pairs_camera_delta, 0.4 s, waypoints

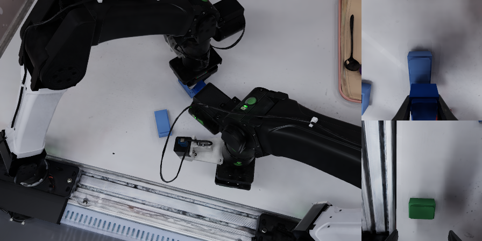R 108 98 664, 2 42 91, 18 -89 41, 64. L 37 -97 775, 4 39 92, 84 -51 18, 31. Camera 720, -1 -41 -91

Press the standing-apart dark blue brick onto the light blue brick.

R: grip=+1 | L: position x=-2 y=+2 z=+2 rotation rx=-0.3 ry=-0.5 rz=+0.2 grip=-14
